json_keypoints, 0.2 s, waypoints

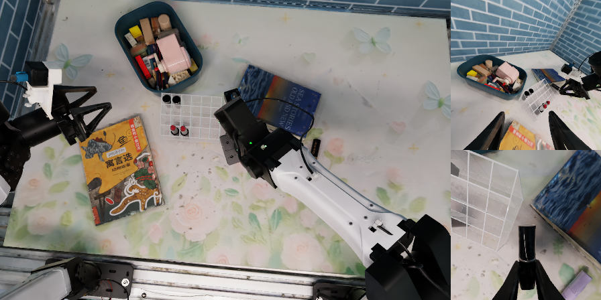R 344 -11 55, 36 18 -91, 40 -91 -2, 19. L 365 278 186, 64 -70 -30, -62 -71 32, 57. Camera 152 5 750, 23 2 -97, 9 -100 0
{"right": {"points": [300.8, -32.9, 164.7, 336.1, 7.2, 55.4, 352.0, -28.9, 54.4]}, "left": {"points": [287.3, 362.0, 222.4, 340.4, 250.2, 198.6, 388.7, 305.2, 173.5]}}

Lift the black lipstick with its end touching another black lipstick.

{"right": {"points": [290.9, -52.2, 195.3, 337.2, 2.3, 97.5, 349.0, -28.0, 91.7]}, "left": {"points": [287.4, 362.2, 222.2, 340.2, 250.0, 198.6, 388.9, 305.3, 173.3]}}
